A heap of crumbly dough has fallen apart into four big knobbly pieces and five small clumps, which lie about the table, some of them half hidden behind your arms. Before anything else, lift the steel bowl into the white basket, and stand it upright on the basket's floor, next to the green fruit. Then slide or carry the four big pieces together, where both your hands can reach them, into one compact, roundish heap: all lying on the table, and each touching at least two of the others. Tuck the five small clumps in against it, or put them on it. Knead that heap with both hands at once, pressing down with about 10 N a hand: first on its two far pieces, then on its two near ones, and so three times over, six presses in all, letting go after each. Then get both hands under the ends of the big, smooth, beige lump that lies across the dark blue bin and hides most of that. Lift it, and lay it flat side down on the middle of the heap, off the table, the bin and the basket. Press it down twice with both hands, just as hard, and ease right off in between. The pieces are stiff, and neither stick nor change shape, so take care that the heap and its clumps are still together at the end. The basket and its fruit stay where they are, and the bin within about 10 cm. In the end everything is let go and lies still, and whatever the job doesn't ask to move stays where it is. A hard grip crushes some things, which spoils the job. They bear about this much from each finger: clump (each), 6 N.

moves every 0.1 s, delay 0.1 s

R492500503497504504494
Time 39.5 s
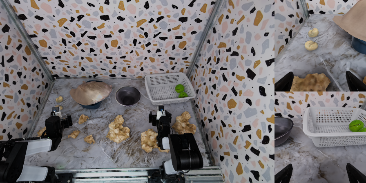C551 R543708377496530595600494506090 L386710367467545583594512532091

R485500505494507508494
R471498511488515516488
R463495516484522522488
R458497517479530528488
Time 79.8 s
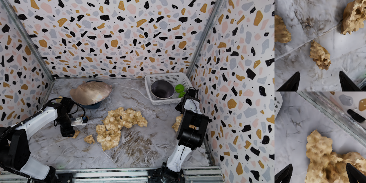C551 R591718377526594523563501423090 L410715342497600500537501407068

R509493505503503495500
R509493505502502495500
R508493504502501495500
R507494504502501496500
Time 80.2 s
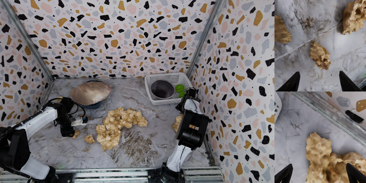C551 R592717377528593523562501421090 L410715342497600500537501407068

R505495503502500497500
R503496502
R502497501
R501497501
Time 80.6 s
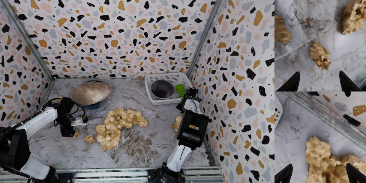C551 R593717378531592524561500421090 L410715342497600500537501407068

R500498500
R499498500
R499498500
R500498500
R500498500
R499498500
R499498500
R499498500
hold
R502509503
R505521505
R507533507
R506545506498499501500
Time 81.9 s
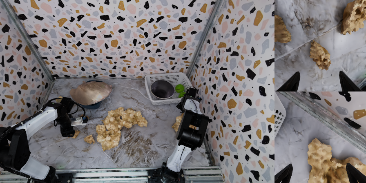C551 R595716381532591528562502422090 L410715342497600500537501407068

R505549501496499502500
R503543499496499502500
R501530499497499502500
R499521499
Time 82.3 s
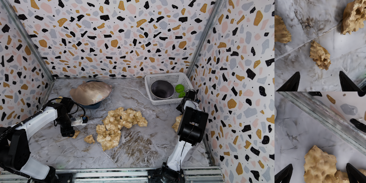C551 R596725382532591527562501422090 L410715342497600500537501407068

R498519496497500502500
R497519495497500503500
R497519494497500503500
R497519493496500503500
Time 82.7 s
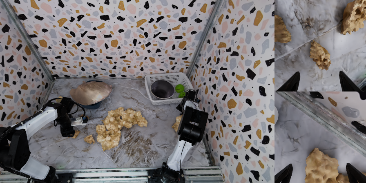C551 R597726383532590528563502422090 L410715342497600500537501407068

R497518493496500503460
R497512494497500502460
R498505497499500501460
R498501499500500501460
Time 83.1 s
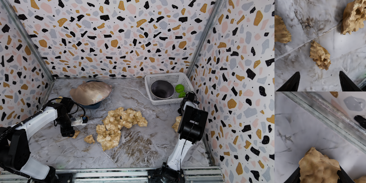C551 R596730381530592524562500422050 L410715342497600500537501407068

R498500500500500500460
R499500500500500500460
R499500500500500500460
R500485500
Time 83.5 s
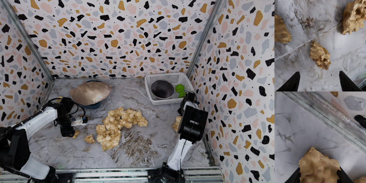C551 R596730381530592524562500422049 L410715342497600500537501407068

R501471501501500499490
R497453499502495499490
R493436496502491498490
R480433489503476496490
R470437485505463495490
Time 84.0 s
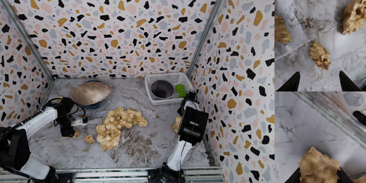C551 R593722378526593525568500426049 L410715342497600500537501407068

R457451477504452495490
R448467471501445495490
R445473471500442495490
R445473473502440495490
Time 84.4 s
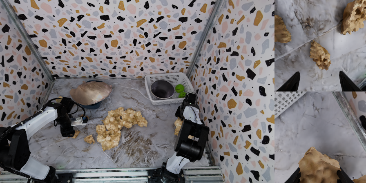C551 R580714368512593535594501465049 L410715342497600500537501407068

R446471474503439495490
R445472473504439495490
R444475470503439496490
R443478467503439497490
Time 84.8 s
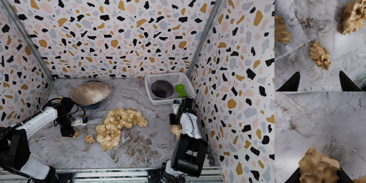C551 R564709359492593537598500522049 L410715342497600500537501407068

R442480465503439497490
R442481463503439497490
R442482462503439498490
R443484461503440499490
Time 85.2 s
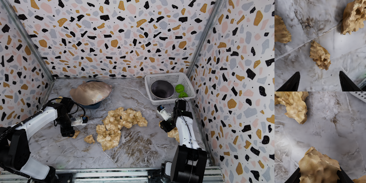C551 R547706349474593526568499573049 L410715342497600500537501407068

R444487460503441500490
R444489459503441500490
R445493459503442501490
R447496459503443501490
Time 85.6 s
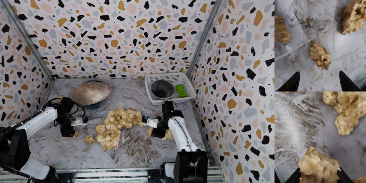C551 R529706338465593505514500599049 L410715342497600500537501407068

R448503460502444502490
R449509460501444502490
R451515462500447502490
R453516466501450503490
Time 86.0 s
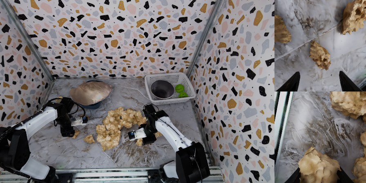C551 R512710326469593482456502590049 L410715342497600500537501407068

R462512476503460504490
R470507485503470505490
R482498494503482505490
R490493499503491504490
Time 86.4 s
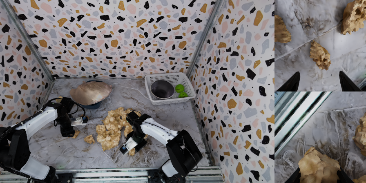C551 R502717319477593472427502568049 L410715342497600500537501407068

R493490502502495504490
R494489502502497503490
R495489502502497503490
R495489502502498503490
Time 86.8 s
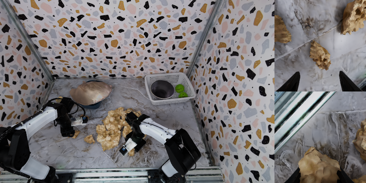C551 R502717320477593473425501566049 L410715342497600500537501407068

R495489502501498503490
R495490501501499503490
R497493500
R499496498
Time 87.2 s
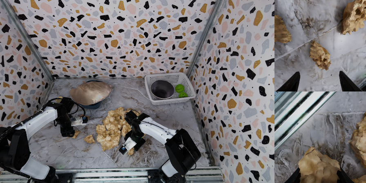C551 R501715321475593473424498565049 L410715342497600500537501407068

R500497498
hold
hold
hold
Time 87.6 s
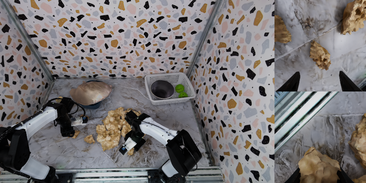C551 R501714320475593473424498565049 L410715342497600500537501407068

hold
R501511500
R501521499500500499490
R503533498500501498490
R505542497499501497490
R501541501499501496490
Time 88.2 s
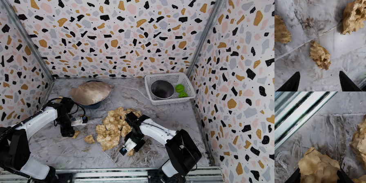C551 R501720319474593473424498565049 L410715342497600500537501407068

R495535506500501497490
R488524513502501498490 L500511500
R485516516502502498490 L500523500
R484511517502502498490 L500534500
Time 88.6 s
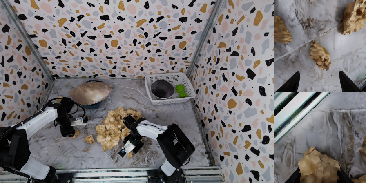C551 R498727320476593471423500564049 L410717342497600501537502407068

R483508519502503498490 L500540499
R490508513502503498490 L501533502
R493509511502502499490 L501525504503500500500
R492510514503501503490 L501514505504500499500
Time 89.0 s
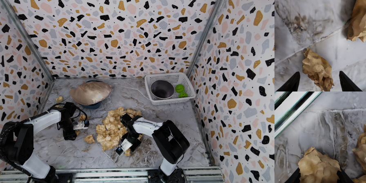C551 R496727322477593470424503565049 L410728341497600498537499407068

R490510517503501506490 L500508504
R490510517503501506490 L500505502
R489509515503500506490 L500504499
R489508514504500505490 L500504497
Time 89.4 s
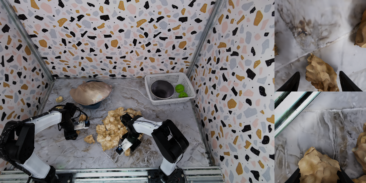C551 R496727322476592469424503566049 L410729343497600501537502407068

R489508513504500505490 L500504496
R489508513504500505532 L500503496499500500477
R489508513504500505532 L500502498499500500477
R490508513504500504527 L500501499499500500488
